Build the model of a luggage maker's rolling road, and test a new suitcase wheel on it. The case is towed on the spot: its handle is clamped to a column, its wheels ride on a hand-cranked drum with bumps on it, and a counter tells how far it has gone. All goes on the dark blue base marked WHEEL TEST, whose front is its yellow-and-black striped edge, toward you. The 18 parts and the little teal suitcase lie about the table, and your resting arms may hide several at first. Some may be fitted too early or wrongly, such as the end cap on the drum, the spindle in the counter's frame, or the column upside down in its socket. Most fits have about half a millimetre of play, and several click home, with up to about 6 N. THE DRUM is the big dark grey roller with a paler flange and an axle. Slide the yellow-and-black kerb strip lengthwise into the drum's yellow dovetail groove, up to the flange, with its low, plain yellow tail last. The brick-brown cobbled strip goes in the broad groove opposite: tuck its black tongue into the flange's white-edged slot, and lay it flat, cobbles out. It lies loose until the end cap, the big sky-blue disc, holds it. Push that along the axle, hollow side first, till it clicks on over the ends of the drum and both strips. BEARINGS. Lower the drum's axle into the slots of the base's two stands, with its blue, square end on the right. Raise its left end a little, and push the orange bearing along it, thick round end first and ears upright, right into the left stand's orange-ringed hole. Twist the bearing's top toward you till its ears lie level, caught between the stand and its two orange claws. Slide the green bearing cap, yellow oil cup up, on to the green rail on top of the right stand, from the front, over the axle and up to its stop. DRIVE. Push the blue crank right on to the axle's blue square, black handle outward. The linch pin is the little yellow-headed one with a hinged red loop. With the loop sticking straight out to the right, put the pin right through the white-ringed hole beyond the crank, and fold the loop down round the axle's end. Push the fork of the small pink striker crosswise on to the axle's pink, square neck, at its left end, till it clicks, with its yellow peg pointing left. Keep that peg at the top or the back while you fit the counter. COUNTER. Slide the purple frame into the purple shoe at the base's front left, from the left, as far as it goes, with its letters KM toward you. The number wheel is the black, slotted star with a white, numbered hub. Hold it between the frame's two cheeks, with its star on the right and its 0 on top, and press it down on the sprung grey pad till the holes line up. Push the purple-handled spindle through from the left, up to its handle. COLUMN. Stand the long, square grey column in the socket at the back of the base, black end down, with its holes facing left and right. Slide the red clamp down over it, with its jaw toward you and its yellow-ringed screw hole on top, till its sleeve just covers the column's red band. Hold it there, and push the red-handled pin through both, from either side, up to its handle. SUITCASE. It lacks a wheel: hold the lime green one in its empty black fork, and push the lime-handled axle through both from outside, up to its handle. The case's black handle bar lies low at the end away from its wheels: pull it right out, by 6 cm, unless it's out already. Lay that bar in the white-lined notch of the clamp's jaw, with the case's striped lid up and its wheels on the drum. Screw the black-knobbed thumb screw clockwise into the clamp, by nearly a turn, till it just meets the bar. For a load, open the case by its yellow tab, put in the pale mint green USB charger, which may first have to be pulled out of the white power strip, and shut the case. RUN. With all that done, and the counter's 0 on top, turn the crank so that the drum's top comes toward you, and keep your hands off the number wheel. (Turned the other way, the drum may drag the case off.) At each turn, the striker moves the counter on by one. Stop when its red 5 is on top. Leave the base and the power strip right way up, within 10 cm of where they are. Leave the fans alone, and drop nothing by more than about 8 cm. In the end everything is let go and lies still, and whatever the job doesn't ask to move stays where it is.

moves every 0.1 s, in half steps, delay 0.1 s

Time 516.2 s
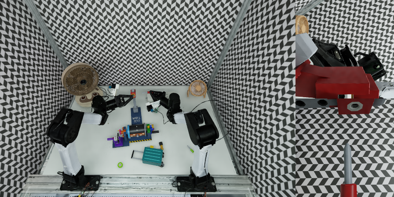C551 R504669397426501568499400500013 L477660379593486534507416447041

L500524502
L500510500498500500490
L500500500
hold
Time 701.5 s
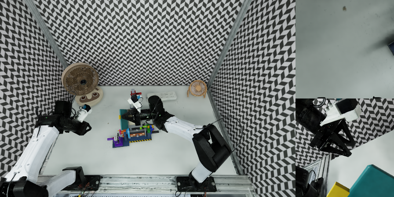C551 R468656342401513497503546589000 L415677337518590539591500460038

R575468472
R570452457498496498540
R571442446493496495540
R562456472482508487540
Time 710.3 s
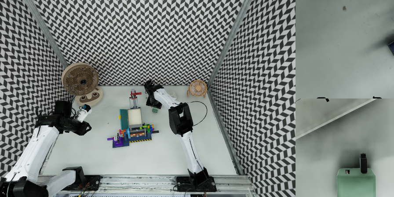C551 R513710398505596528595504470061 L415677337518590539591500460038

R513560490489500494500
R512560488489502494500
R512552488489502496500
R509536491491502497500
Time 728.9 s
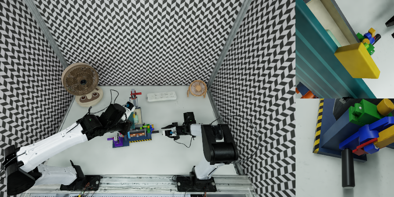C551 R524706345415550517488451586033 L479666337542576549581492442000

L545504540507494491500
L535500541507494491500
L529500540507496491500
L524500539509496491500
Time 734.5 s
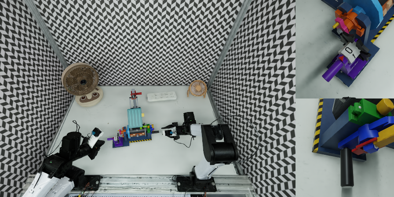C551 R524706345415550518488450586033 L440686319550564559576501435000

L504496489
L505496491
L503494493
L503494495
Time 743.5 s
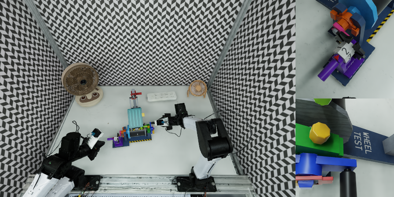C551 R513699357416551519489451586014 L441685318552563557574500433000

R506466450
R506478444
R507494442
R507506442
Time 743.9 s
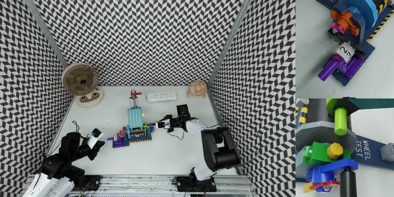C551 R514694351416550520490448585014 L441685318552563557574500433000

R506520448
R505530455
R505540469
R503546479499500496490
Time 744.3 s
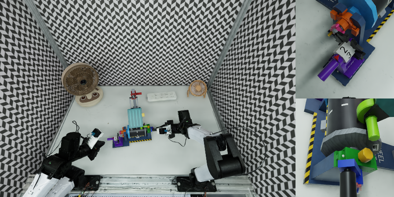C551 R515698342415549518489450586014 L441685318552563557574500433000

R502542498
R499542506
R499540516
R497532523506500499490
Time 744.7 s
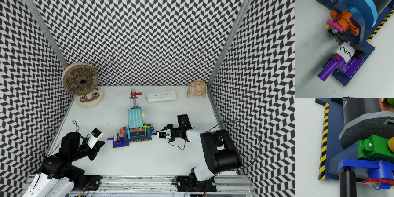C551 R515705341416551517489452587014 L441685318552563557574500433000

R497524523506500499490
R499512516
R499508516
R499508518
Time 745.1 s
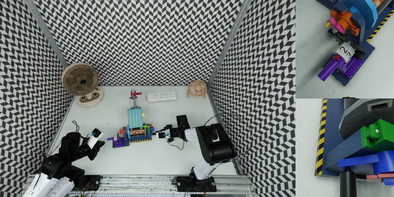C551 R515709343415550518489451586014 L441685318552563557574500433000

R499508522
R499508522
R499506522
R501504520
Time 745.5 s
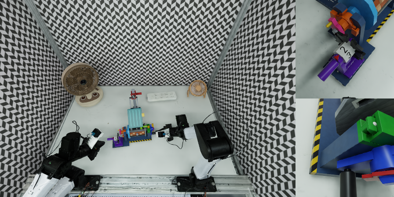C551 R514711345415550518489451586014 L441685318552563557574500433000

R500502516
R502500512
R502500510
R502500510
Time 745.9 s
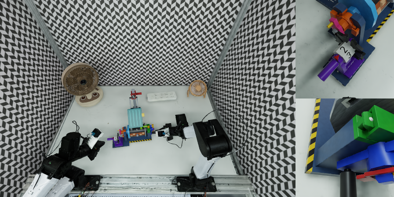C551 R514712346415550518489451586014 L441685318552563557574500433000

R504500510
R504500510
R503500508
R501498506
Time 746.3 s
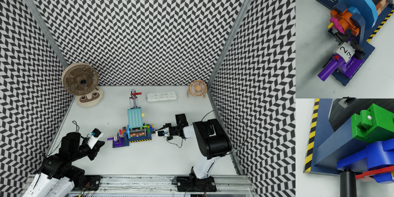C551 R514712347415550518489451586014 L441685318552563557574500433000

hold
hold
hold
hold
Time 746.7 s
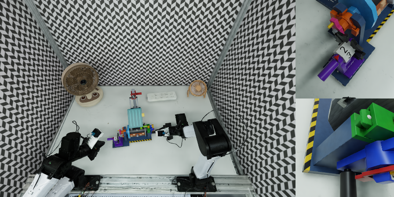C551 R514712347416551517488451586014 L441685318552563557574500433000

R501500506
R502502512
R499502522
R496500529
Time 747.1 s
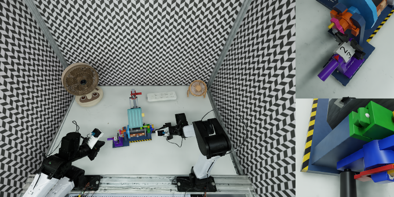C551 R514712348416551517488450586014 L441685318552563557574500433000

R496492537
R494486541
R496476537
R495470533
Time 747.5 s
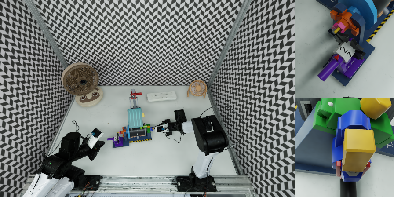C551 R513710354416551518488449585014 L441685318552563557574500433000

R497464523
R499456518
R500446512
R499436506507500503490
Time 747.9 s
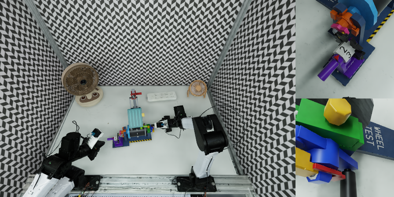C551 R513707357416552516487453587014 L441685318552563557574500433000

R501428496509502503490
R501430482507500503490
R503440465
R505454455
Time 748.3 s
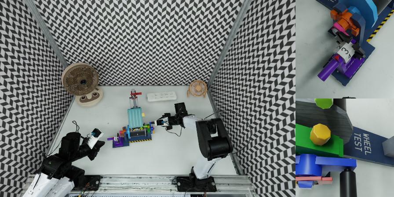C551 R513699357416552518488450586014 L441685318552563557574500433000

R504470447
R505480443
R505496441
R507508442
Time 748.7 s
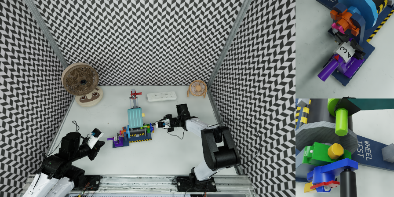C551 R514694351416551518488449585014 L441685318552563557574500433000

R506522446
R507532452
R504544461
R504552471
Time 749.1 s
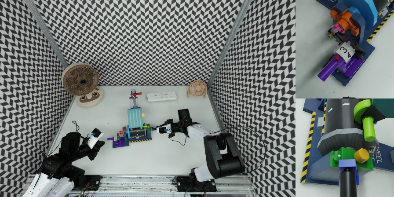C551 R515697344415550518488449585014 L441685318552563557574500433000

R502554488
R500554502
R498548514
R496542525
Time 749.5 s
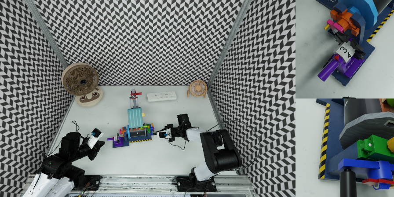C551 R515705341415551516487452587014 L441685318552563557574500433000

R495534535506502501490
R495526543
R495516547
R496506549
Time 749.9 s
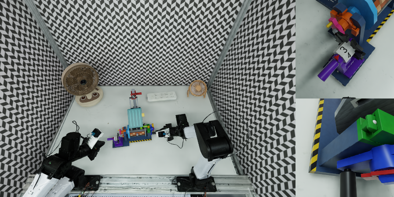C551 R514711346415551517488451586014 L441685318552563557574500433000

R495494547
R493486546
R496476539
R495468535
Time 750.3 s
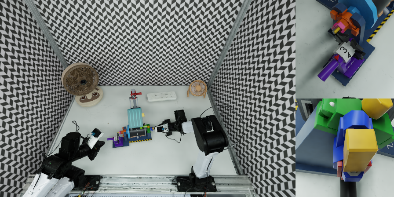C551 R513711354416550518488449585014 L441685318552563557574500433000

R498464525
R499456518
R500448510
R499436506
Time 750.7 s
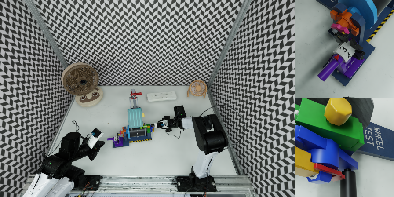C551 R513707357416552516487452587014 L441685318552563557574500433000

R501428494507502503490
R501430482505502503490
R502446475
R502464473
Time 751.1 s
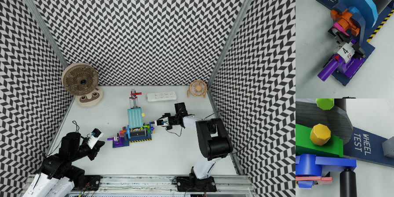C551 R513699357416551518487450586014 L441685318552563557574500433000

R502476475
R502478475
R502480473
R500482476
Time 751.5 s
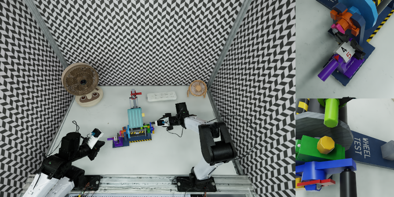C551 R513696355416551518488450586014 L441685318552563557574500433000

R501486482
R502490486
R500490488
R500490488
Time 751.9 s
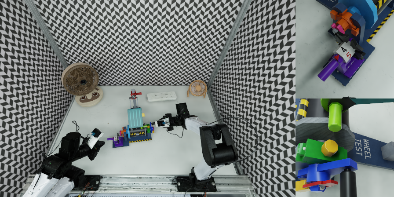C551 R513695354416551518488450586014 L441685318552563557574500433000

R500490488
R501492492
R499494496
R498496498
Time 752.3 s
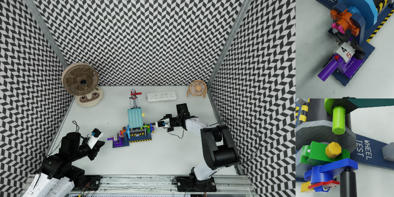C551 R514695353416551518488450586014 L441685318552563557574500433000

R498496500
R498496500
R500496502
R498496500
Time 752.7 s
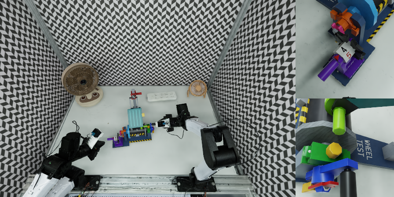C551 R514695352416551518489451586014 L441685318552563557574500433000

R498496500
R498496500
R500496502
hold
R498496500
R498496500
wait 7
R500496484
R501496467
R505502457
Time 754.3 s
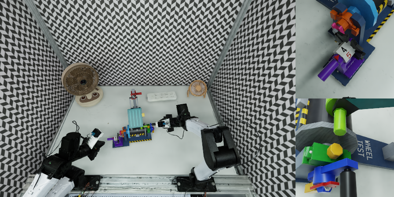C551 R514694351416551518489450586014 L441685318552563557574500433000

R505512457500498500490
R504524463
R505532465
R503544469
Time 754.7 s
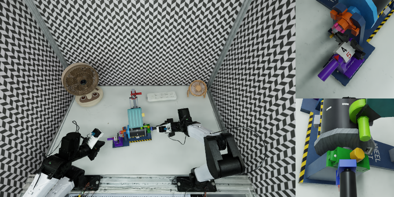C551 R515695345415550519489449585014 L441685318552563557574500433000

R502554475
R502560488
R499566496
R499572508493502495490
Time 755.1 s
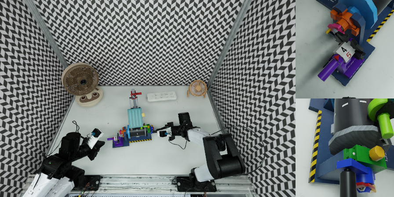C551 R515700341414548518489448585014 L441685318552563557574500433000

R498568525499502494490
R496554541503502495490
R496544551505502495490
R497530559505504495490
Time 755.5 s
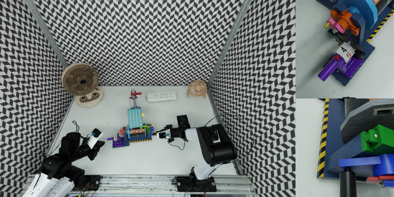C551 R515709343414549516489451587014 L441685318552563557574500433000

R496518565505504495490
R497504569507504495490
R495492572507502495490
R494476568508502497490
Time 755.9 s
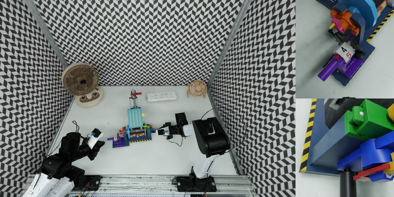C551 R514712349415551516488453587014 L441685318552563557574500433000

R491464558506500499490
R492458542
R495460521
R501464504
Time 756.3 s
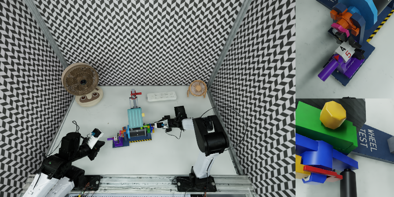C551 R513706358415549519489448585014 L441685318552563557574500433000

R502458500
R503454491
R505458483
R506466473
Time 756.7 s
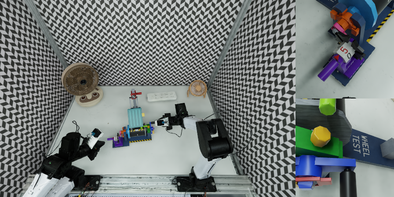C551 R513699357415549518489449585014 L441685318552563557574500433000

R505472467
R506482461
R507492456
R505504457
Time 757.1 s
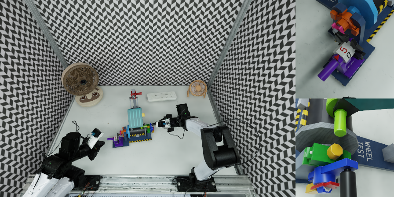C551 R514694351415550518489450586014 L441685318552563557574500433000

R505512457
R504524463
R503532467
R502542475
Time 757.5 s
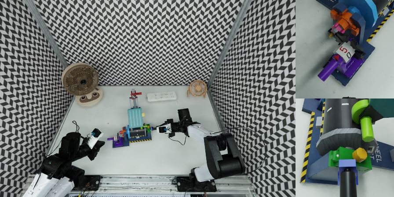C551 R515696344415550519489449585014 L441685318552563557574500433000

R503552477
R502560488
R501568494493500497490
R499570506491500495490
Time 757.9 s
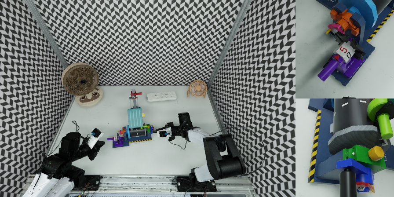C551 R515700341414548519489447584014 L441685318552563557574500433000

R499562518497502494490
R498546525
R499530522503502495490
R500524524503502495490
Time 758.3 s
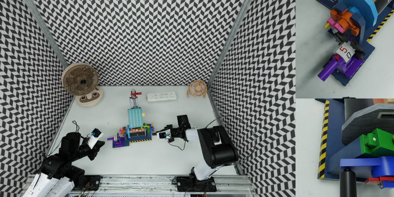C551 R515707342414549516489451587014 L441685318552563557574500433000

R500522526503502495490
R499522531503502495490
R499522533503502495490
R499520535503502495490
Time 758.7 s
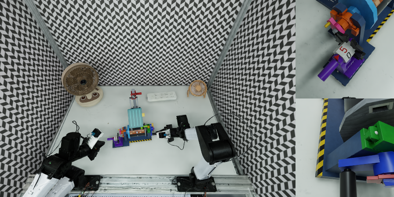C551 R515709343414549516489451587014 L441685318552563557574500433000

R499516533505502495490
R500512528505502495490
R502510524507502495490
R502510524507502495490
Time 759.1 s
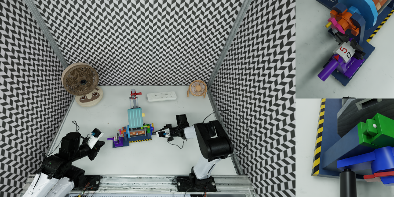C551 R514711344414549516489452587014 L441685318552563557574500433000

R502510524505502495490
R502510524505502495490
R501508520505502495490
R502504512506502497490
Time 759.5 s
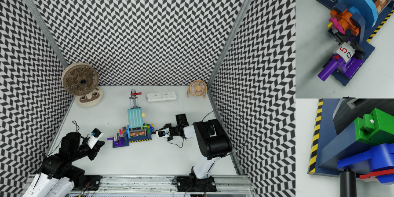C551 R514711346415550516488451587014 L441685318552563557574500433000

R501502506
R501502504
hold
hold
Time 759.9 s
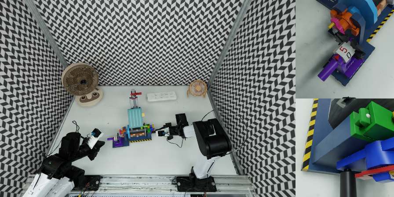C551 R514712347415550518488449585014 L441685318552563557574500433000

hold
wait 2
R500500498498500500519 L500500500500500500540
R500500498500500500519 L500500500500500500540
R514492496500500500515 L500500500500500500535
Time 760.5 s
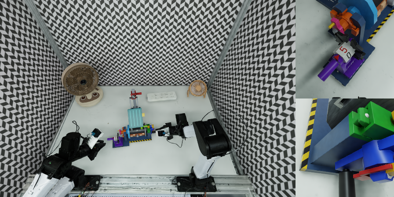C551 R514711348415550519488448585025 L441685318552563557574500433027

R530490485 L500500500500500500511
R545478479494498499500 L500500500500500500505
R551466474494496499500
R544464469494494501500
